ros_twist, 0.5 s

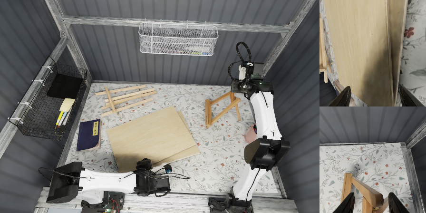R 528 -347 271, 67 -8 -73, -7 -100 5, 45. L 146 101 88, 66 4 -75, -71 -28 -65, 60. Camera -91 33 953, 57 2 -82, 5 -100 1

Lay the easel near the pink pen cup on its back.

right_twist: {linear: {x: 0.002, y: 0.098, z: -0.058}, angular: {x: -0.44, y: 0.04, z: 0.06}}
right_gripper: {position: 0.046}
left_twist: {linear: {x: 0.000, y: 0.000, z: 0.000}, angular: {x: 0.00, y: 0.00, z: 0.00}}
left_gripper: {position: 0.060}
